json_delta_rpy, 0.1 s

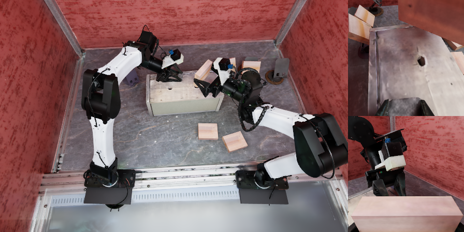R 356 -67 241, 61 79 -4, 79 -61 2, 86. L 402 28 170, -8 -85 -51, -100 9 0, 35. Camera -138 35 845, 46 2 -89, 1 -100 -1

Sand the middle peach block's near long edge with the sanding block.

{"right": {"position": {"x": 2.9, "y": -13.1, "z": -1.7}, "rotation": {"roll": -0.2, "pitch": 0.9, "yaw": -1.6}, "grip": 0.48}, "left": {"position": {"x": -0.2, "y": 0.0, "z": -2.9}, "grip": 0.32}}
